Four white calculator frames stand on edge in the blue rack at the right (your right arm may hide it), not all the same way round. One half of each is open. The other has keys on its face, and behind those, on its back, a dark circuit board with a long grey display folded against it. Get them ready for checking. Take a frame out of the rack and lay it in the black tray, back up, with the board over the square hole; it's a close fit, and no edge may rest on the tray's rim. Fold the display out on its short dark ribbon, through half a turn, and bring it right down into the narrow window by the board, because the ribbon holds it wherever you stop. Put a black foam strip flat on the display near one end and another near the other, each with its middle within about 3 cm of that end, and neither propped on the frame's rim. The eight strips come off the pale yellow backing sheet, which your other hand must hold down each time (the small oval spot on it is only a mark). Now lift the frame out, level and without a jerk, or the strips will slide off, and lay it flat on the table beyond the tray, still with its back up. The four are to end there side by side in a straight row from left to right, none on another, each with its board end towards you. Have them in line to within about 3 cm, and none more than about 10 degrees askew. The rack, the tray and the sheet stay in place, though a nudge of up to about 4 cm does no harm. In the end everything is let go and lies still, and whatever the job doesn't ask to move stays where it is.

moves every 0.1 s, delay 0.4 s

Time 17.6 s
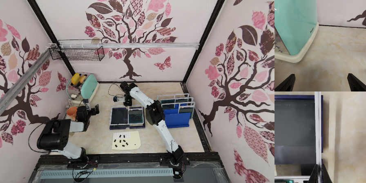C550 R476707382475597501496498600006 L403702381494539592600497507092

R503507500
R502509501
R499504504503499501495
R497497507505499503495
R497496508505499503495
R497495507505499503495
R496493508505499503495
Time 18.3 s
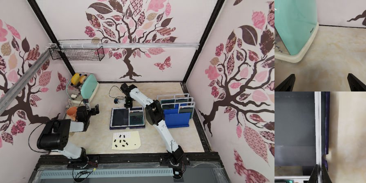C550 R478712380478598497496502600006 L403702381494539592600497507092

R497494507505499503495
R497493507505499503495
R498494506504499502495
R498491507505499502495
R499490507505499501495
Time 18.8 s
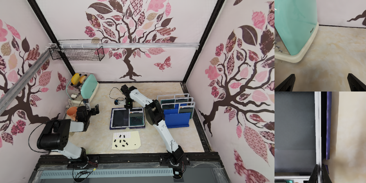C550 R477716380478597498496502600006 L403702381494539592600497507092

R499490507505499501495
R500489507505499501495
R500489507505499501495
R500489507505499501495
R500490506505499500495
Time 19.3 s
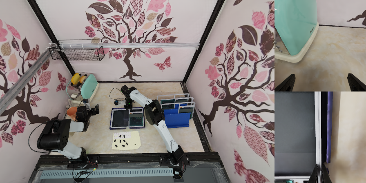C550 R477717380477597497496502600006 L403702381494539592600497507092

R500490506505499500495
R501490505504499500495
R501491505503500500495
R501493503
R500495501
R498495500
R498495499
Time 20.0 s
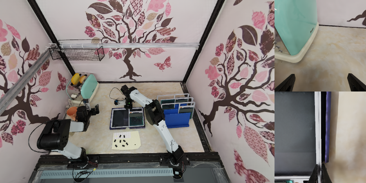C550 R477716381477597500495499600006 L403702381494539592600497507092

R498495499
R498495499
R497496499
R498498499
R498499499
R499501498
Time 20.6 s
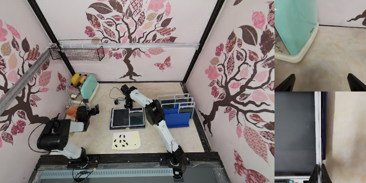C550 R477715382477597502495497600006 L403702381494539592600497507092

R499501498
R500502498
R500502499
R500502499
R500502499
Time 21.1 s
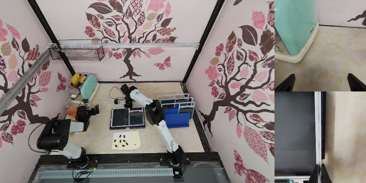C550 R477714382476597501495497600006 L403702381494539592600497507092

R501504500
R502507500
R501509500
R501512500
R500510500
R500509499
R500508500
R501508500
